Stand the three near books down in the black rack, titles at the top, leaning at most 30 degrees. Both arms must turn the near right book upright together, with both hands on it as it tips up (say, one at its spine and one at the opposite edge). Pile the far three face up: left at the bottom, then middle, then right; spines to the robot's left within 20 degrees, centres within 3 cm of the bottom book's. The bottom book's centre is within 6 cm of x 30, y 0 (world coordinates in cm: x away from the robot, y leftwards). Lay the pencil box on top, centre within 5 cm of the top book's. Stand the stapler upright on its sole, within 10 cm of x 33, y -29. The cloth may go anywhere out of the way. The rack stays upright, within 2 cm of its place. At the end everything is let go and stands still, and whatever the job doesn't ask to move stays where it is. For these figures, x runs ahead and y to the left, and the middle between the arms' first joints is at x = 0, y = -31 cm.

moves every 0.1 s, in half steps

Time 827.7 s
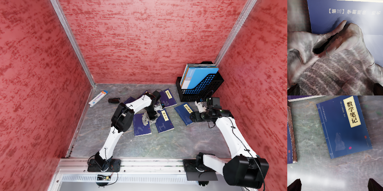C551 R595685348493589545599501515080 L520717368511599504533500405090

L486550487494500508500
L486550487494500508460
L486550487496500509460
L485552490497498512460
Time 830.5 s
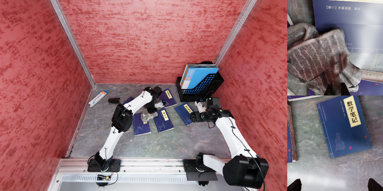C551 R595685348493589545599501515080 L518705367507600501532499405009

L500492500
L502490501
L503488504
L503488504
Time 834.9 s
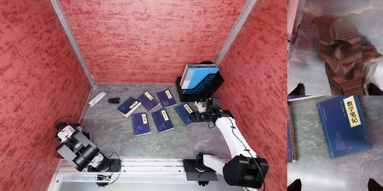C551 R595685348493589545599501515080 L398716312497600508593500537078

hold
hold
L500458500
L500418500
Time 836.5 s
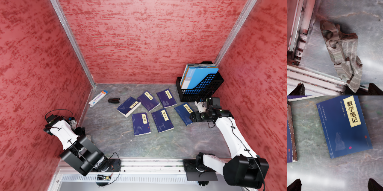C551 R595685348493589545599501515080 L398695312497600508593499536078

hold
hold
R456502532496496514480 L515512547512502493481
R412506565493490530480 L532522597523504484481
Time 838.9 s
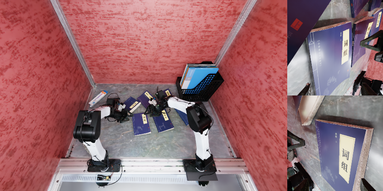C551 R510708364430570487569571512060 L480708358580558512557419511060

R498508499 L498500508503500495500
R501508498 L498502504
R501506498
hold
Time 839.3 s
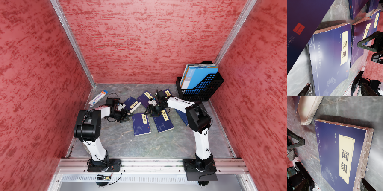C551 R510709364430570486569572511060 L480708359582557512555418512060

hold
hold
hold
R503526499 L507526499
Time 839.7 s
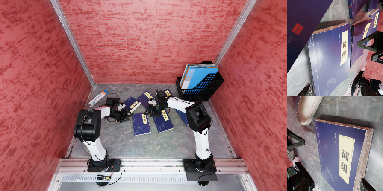C551 R510709364430570487569572511060 L480708359582556513555417511060

R504552495 L512552497500498500500
R504550495 L512550494
R506554492 L508546493
R504546497 L509532500
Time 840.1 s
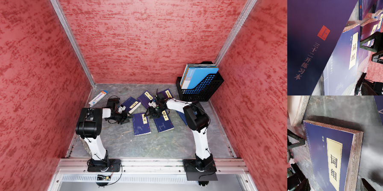C551 R510715364430570486569571510060 L480715359582556514555417512060

R501540498 L509530500
R502538496 L510532494
R501528494 L511526492
R504530491 L511522492
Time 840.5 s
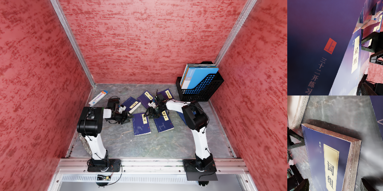C551 R509717365428568487567573512060 L480717360583554515554416509060

R500528487496498494500 L514520489494500504500
R494526484496498494500 L517520488494500504500
R489522481496498494500 L521518488493500506500
R487520485496500494500 L523516489491500505500
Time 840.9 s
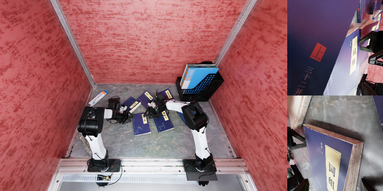C551 R508717365427567487566574513060 L483716360583554515553416508059

R487520485496500494500 L516516490491498505500
R485518484496500494500 L513514491494498504500
R485516484496500494500 L514512493494498504500
R481514484 L517510492494498504500
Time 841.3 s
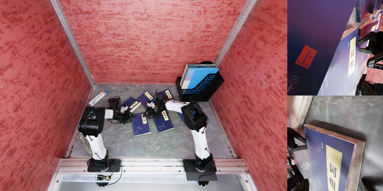C551 R507717364427567487566574513060 L484716360583553514553415509059

R483514485 L515510492494500504500
R479510483497498496500 L520508492496502503500
R475506482498496499500 L521506492
R475506482 L521506492
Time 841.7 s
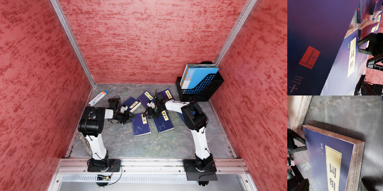C551 R507717364428568487567573512060 L484716361583553514552415511059

R477506483 L521506492
R475506482 L520506492
R475508482 L520506492
R477508483 L520506490
R475506482 L520506492
R477506483 L520506490
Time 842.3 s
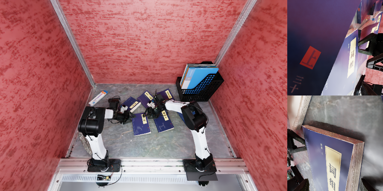C551 R507717364428569487568573511060 L484716361583553514552415511059

R477506483 L520506492
R477506483499494502500 L520506492
R477506483499494502500 L520506492
R477506483499494502500 L522506491
R477506483499494502500 L520506492
R477506483499494502500 L520506492
R473500483500492504500 L521502492502506501500
R471494482499490506500 L523498493503506499500
R471484482501492507500 L523488493503506499500
R472474480503492508500 L522478491505506498500
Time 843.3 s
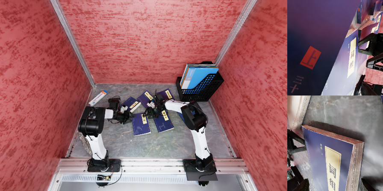C551 R507717364429569487568572511060 L484716361583553515552416511059

R471464482511492510500 L522468491511506501500
R470452484519492511500 L523460489516506503500
R474442481523494511500 L523450484521506503500
R476432480525494512500 L526444483522506500500
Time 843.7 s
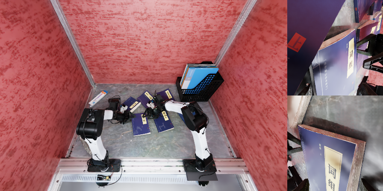C551 R507717363429570489569571514060 L484714359581556517556417508059

R476422484526494515500 L525444481521508497500
R476414491526496515500 L524446482520510496500
R469416496525498516500 L518448482518512495500
R460418496524500516500 L512450479516516494500
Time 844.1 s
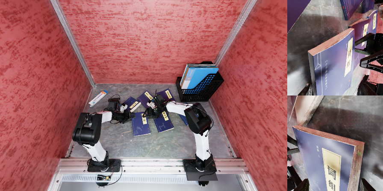C551 R507712362430571494569570519060 L484708358581555520556417501059

R448430498517500515500 L500462478512516493500
R436438499515502516500 L489472477507518490500
R425440504514504518500 L475474484505518489500
R417440512515506516500 L468472489505518489500
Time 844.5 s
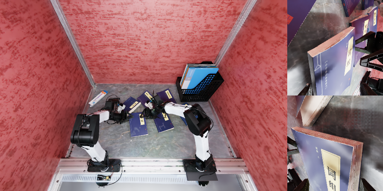C551 R501711360430571497569569518060 L478707356581556519557418498059

R413442516513506515500 L462476495505516489500
R411450515511506514500 L461482495503514488500
R418464510509504513500 L468482494501514489500
R429470506507502512500 L476482495501512489500
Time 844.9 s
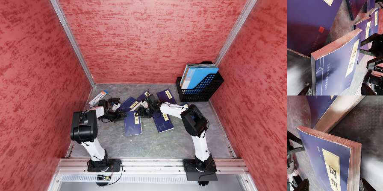C551 R491708361429570501569570518060 L468707359581557518558419496059

R440470500505500513500 L488480497501510489500
R449468496502498514500 L496480498501508489500
R461480493496494514500 L506492501494506488500
R468492494490492511500 L512506503488504488500
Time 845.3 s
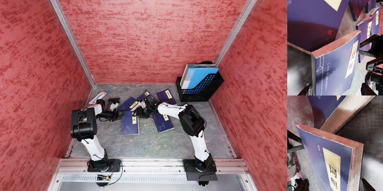C551 R487709361429570500569570516060 L464708360581557517558419496059

R472504493487492509500 L516518503484504488500
R477508493484494510500 L518522500481504489500
R481506498487494509500 L516516499485502490500
R485502504491496509500 L515512501489502490500
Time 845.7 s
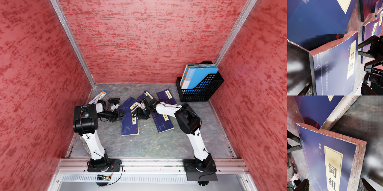C551 R487715362430571495571570511060 L464713361582557512557418502059

R495498506491498514500 L509508500490502493500
R503500508492500516500 L504510500489502495500
R513504510490502515500 L499510497490502498500
R520512509490504513500 L497508496489502499500
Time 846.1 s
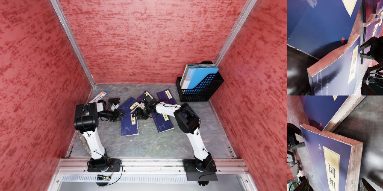C551 R486715362426566491566575509060 L464715362582556510556417504059

R520514509492504507500 L499506493489502499500
R523510507494504504500 L494502490491500500500
R523504507 L488500488493500501500
R529502505 L484500488493500501500
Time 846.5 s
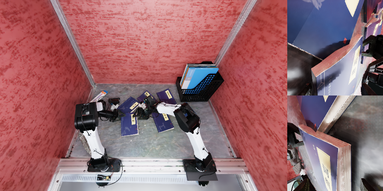C551 R487716362424564489564577507060 L463715363583555510555417504059

R531500506 L484498488493500501500
R526496506 L488500488493502501500
R519492507 L495502487491502500500
R515490505 L500504487491502500500
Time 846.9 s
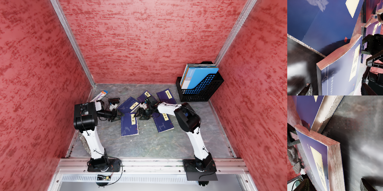C551 R489717362424564489564577505060 L461714363583555510555417504059

R515490505 L502504487491502500500
R515490505 L501504489493500501500
R515490505 L501504489493500501500
R515492505 L500504491493500501500
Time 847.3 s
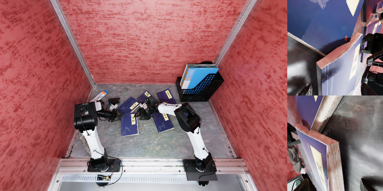C551 R490717363424563489563577505060 L461715362583555509555417505059

R511492505 L500504491493500501500
R506492505 L499504493
R501492503 L499502497
R499492502
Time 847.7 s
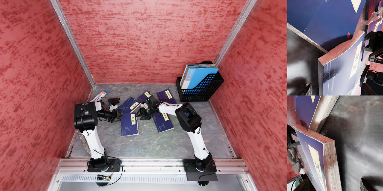C551 R491717363424564490564577505060 L461715361583556508555417507059

R499492502
R497494501
R497496501
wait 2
R492506494499494511500 L497508488500494500500
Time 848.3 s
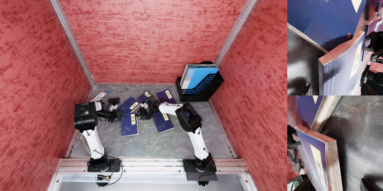C551 R491716363424564490564576505060 L461715361583556508555417507059

R486512487499490521500 L493518477500490500500
R486518487499490521500 L495522478500490500500
R489524490498492514500 L498516490504494502500
R486518498498494510500 L504514497502498505500
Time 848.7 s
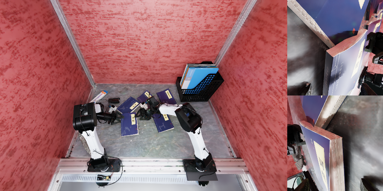C551 R490716362420559489559581508060 L461717359584553511552415510059

R487518498497496507500 L508512497502500505500
R483518494496496505500 L515508496501500507500
R475518492496496505500 L521506497503500508500
R471518491494496504500 L528506498503502508500
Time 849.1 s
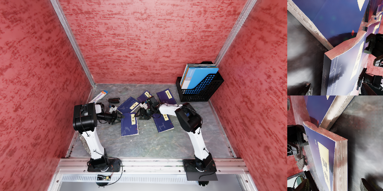C551 R489715362419558489557581509060 L462717359584553512552415511059

R468516494494498504500 L529504498504502506500
R466518493494498504500 L523504498502502505500
R468520494493498501500 L517502497
R465522494507500503500 L518498495516500508500
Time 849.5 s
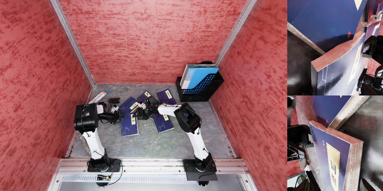C551 R486714361419557489556582511060 L465717360584554512553416510059

R462520495524502505500 L520494494532500511500
R464514492529500514494 L521490492540502504494
R469504490529498523494 L520484500541504493494
R475478497529496536488 L514472507544506481488
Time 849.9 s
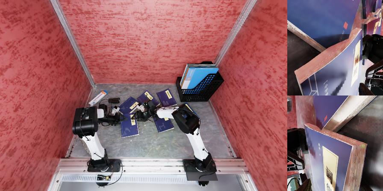C551 R483717359416555494553583520053 L467717357583553519554416500052

R479462501532494544491 L514458504549508472491
R484446497536490550487 L511444496556512467487
R486430493539486554491 L506432496562514463492
R485424489541482555487 L505430494564518462487
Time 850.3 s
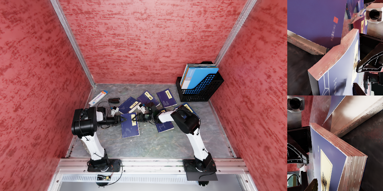C551 R483715357408540498537587534036 L468714356589538524543411484036

R490424489539482554491 L507432490564520464491
R493438492533482547466 L505446489553518468465
R496456494526484539470 L504462491542516471470
R495478496516488527477 L503478495528510482476
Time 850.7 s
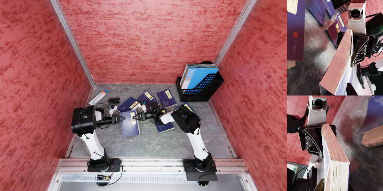C551 R483705356402520494514586549019 L468705356596515524524412458023

R496504498508496515480 L502496492513506495478
R495516497502498505483 L501504489505502503478
R496524500499502502484 L502508492502502505478
R496528503498504499485 L501512494498502508490
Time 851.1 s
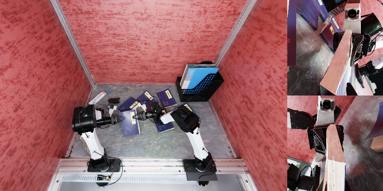C551 R483703356401514491508585552015 L468704355597510524521414453023

R496528503498504499485 L501514494498502508490
R496528505497506496490 L503514495497500507490
R496526503495506496490 L503510495496500505490
R496522503496506494490 L503508495496500505490
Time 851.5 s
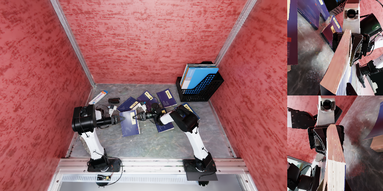C551 R483703356401513491506585552015 L468705355596511524521414453022

R497520505498506495490 L500506496497500505490
R497520505498506495490 L500506496
R498520504498506495490 L500506496
R497518505498506495490 L502506496
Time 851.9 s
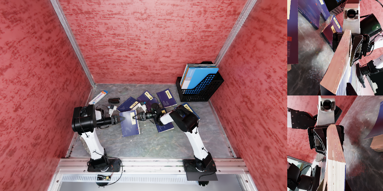C551 R482704356401513491506585552015 L468705355596511524522414453022

R497518505498506495490 L501504498
R499516506498506495490 L501504498
R499516506498506495490 L501504498
R499516506498506495490 L500504500
R499516506498506495490 L500504500
R499516506499506493490
R499516506499506493490
R499516506499506493490
R499516506498506495490
R499514506498506495490
